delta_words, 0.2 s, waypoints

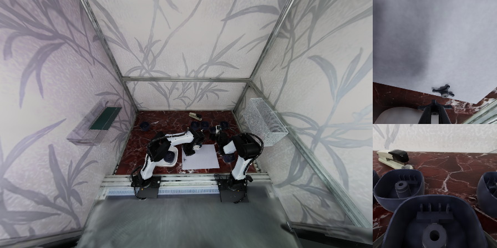R 279 794 554, -8 32 94, 100 0 9, 84. L 18 808 341, -16 98 -10, 42 -3 -91, 10. Camera 867, 2 78 63, 100 -2 0

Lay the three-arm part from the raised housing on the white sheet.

R right 25 down 2 away 41 cw 3 close 7 L right 23 down 8 near 23 tipaway 3 cw 22 tipright 3 close 6
